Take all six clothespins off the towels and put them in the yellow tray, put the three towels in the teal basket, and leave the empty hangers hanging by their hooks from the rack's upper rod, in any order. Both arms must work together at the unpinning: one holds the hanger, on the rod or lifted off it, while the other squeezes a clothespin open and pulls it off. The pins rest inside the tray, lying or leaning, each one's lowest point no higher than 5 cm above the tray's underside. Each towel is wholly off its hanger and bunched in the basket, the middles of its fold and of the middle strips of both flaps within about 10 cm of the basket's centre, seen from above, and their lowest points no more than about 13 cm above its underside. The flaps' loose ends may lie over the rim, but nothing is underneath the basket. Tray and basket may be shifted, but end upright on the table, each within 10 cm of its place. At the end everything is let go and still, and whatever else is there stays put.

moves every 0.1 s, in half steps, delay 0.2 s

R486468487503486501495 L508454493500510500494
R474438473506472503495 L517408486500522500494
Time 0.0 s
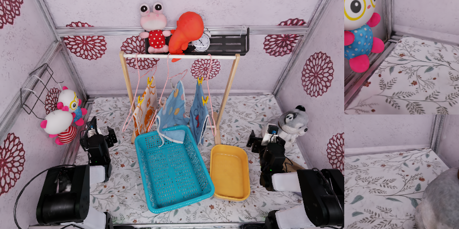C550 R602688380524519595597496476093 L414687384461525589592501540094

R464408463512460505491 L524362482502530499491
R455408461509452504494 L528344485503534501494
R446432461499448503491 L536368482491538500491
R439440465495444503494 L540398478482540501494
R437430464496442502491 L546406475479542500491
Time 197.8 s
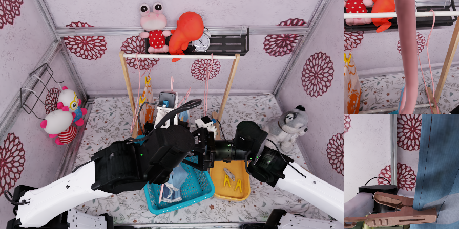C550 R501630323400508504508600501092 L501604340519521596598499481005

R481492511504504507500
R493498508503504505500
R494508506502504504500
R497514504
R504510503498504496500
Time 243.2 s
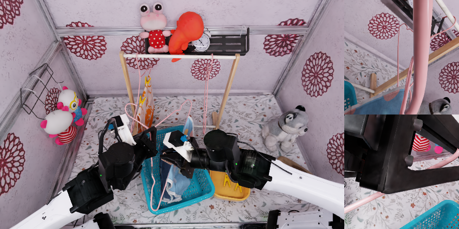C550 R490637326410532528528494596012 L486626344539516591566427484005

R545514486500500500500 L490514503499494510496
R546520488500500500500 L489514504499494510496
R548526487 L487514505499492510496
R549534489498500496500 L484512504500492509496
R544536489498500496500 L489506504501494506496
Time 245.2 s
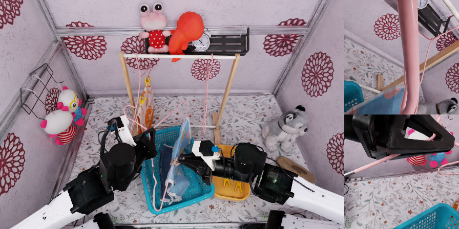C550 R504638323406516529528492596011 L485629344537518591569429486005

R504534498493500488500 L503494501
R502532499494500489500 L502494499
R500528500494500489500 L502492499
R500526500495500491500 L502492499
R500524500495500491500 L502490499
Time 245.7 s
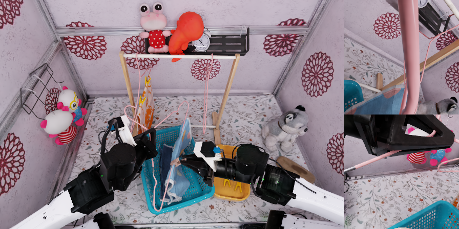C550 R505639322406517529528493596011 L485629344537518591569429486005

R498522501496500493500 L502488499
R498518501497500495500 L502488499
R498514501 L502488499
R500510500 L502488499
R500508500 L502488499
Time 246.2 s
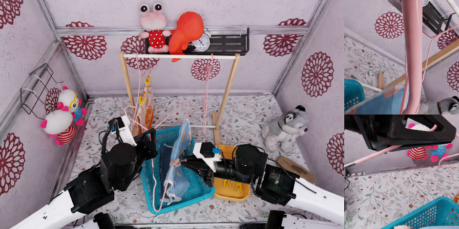C550 R505640322406519529528493596011 L485629344537519591570430486005

R500504500 L502488499
L502488499
L502488499
R499494498 L502488499
R499494498 L502490499
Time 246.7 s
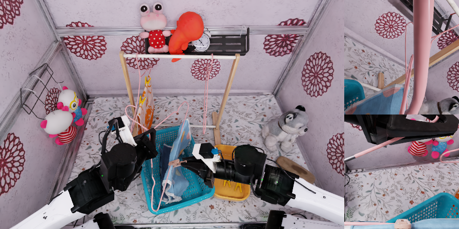C550 R505642322407521529528494596011 L485629344537519591570430486005

R498494501 L502490499
R498494501 L502490499
R497494499 L502490499
R499492498 L502490499
R500494500 L500492500
R501494502 L500492500
R498496501 L500494500
L502496499
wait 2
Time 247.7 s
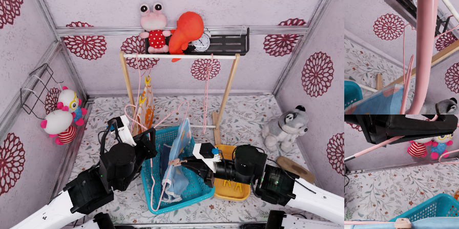C550 R506641322407521529528493596011 L485628344537518591569429486005

hold
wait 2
R500498500500500500521
R500498500500500500521
R500496500500500500513 L500504500
R499478498504498507500 L498540501493500524496
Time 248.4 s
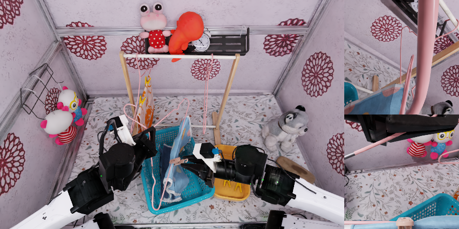C550 R505643322407523529528494596025 L485625344538513592564424484005

R501454497508498514500 L499566503488500536496
R501452497509498516500 L499568503488500536496
R520448491497506515506 L496566502487500535496
R539450488485512510506 L498562501487500530496
R536462491483512507500 L498556501487500526496
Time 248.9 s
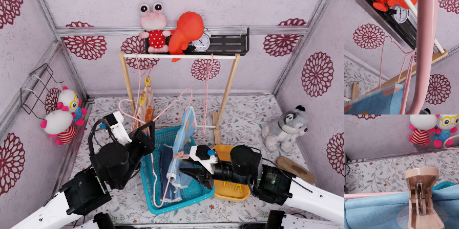C550 R506646322408527528528495596033 L485619343539506592558421481005

R530476497471518502506 L498546501490500519496
R522496502461524496506 L497530499492500511496
R516506507452530492507 L497516499496500505496
R512504505448530492500
R508506510446532493506
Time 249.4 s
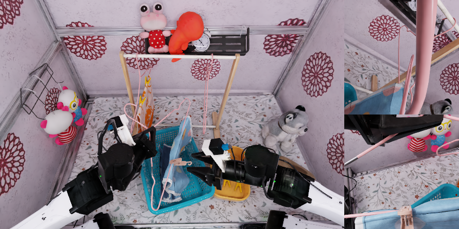C550 R511638320408524532534508594043 L485627344538516591568428484005

R506512511445534492500 L498494501
R507514508445534492506 L498494501
R508512507445536492500 L498496501
R509512509445536492506 L500496500
R509512509445536492500 L500496500
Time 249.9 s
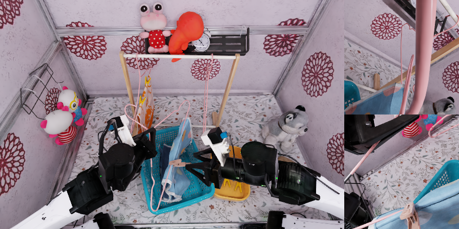C550 R511635319414535536548534581052 L485628343538517591568429485005

R509514509445536492506
R509514504445534492500 L500496500
R511514503445534492506
R512514500445534492505
R512514500447534491506
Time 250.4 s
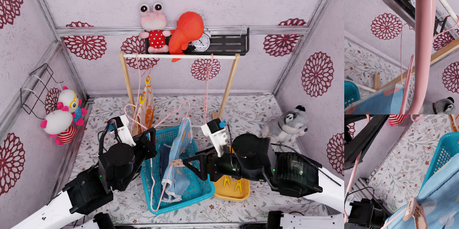C550 R511633320421548538561555557061 L485628343538517591568428485005

R512514500447534491500
R512514500447534491506
R513516499445532492505
R512516498444532490506
R514516497444532490500
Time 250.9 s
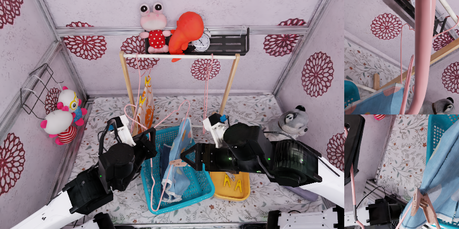C550 R511631319428559535568568526071 L485628343538517591568428485005

R511516496444532490506
R515518494444530490505
R515522494457522489500
R515524494471514489500
R513524495483508489500
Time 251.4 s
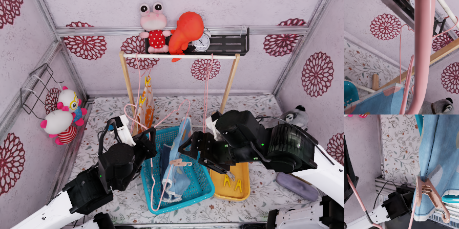C550 R510629319433569527570571493079 L485627344538516591568428485005

R511520499490506490500
R506516503493504492500
R506514503495504491500
R505512504496504493500
R504508503
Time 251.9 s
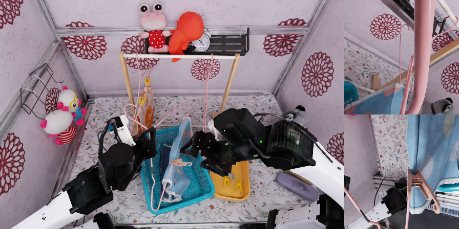C550 R512630318436573523571568484079 L485627344538516591568428485005

R504504503
hold
hold
hold
hold
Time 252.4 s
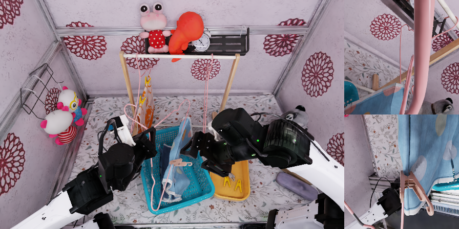C550 R512632318438575523573566482079 L485627344538516591568428485005

R502522504506500511492
R502544504509498520492
R486554508508498518486
R463524511509496520490
R443500518509496520494
R446508514506496515491
R456518511503496510491
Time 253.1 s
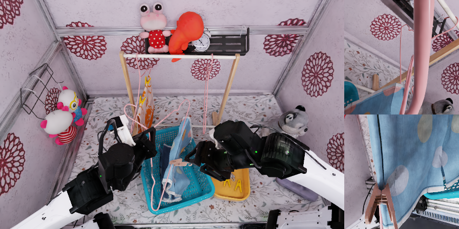C550 R513642319436572525570569482063 L485627344538516591568428485005

R464518509501498506495
R468516504501496506500
R471514502501496506500
R475514500
R474512498500496504494
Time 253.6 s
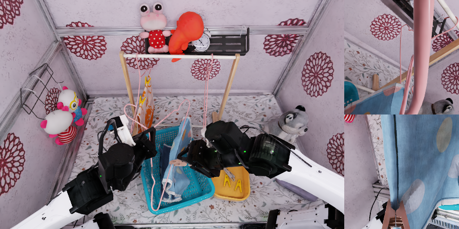C550 R507644322433570526568571483054 L485627344538516591568428485005

R474512498499496503494
R476514497
R481510495499496503460
R484506493502496504460
R488504491502496504471
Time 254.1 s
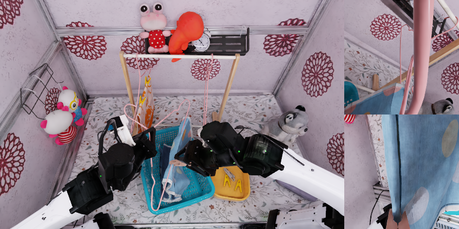C550 R505646323433570526568572483039 L485627344538516591568428485005

R492510490500496500486
R491510489500496500486
R491510489500496500486
R492508490
R495506491
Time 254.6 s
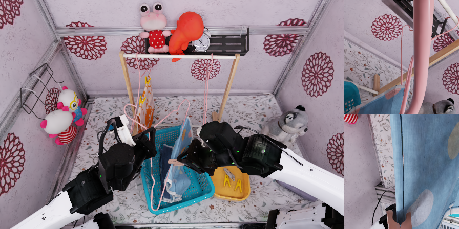C550 R504646324432569527567573483015 L485628344537517591568429485005

R497504490 L502496499
R497504490 L502494499
R498502492 L503494501
R499502494 L503494501
R499502494 L503494501
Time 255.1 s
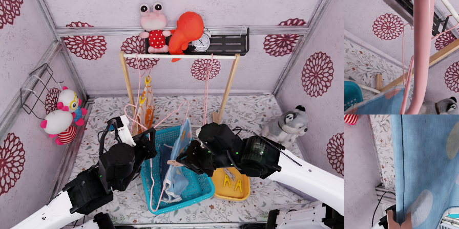C550 R504647323432568527566573483015 L485628344537517591569430485005

R499502494 L502494499
R499502494 L500494500
R499502494 L500494500
R499502494 L503494501
R500502496 L503496501
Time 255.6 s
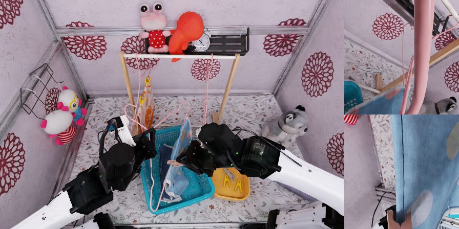C550 R503647323432568528567573483015 L485628344537517591569430485005

R500502496 L503494501
R500502496 L500494500
R500502496 L502494499
R500502496 L500494500
R498502496 L501496502
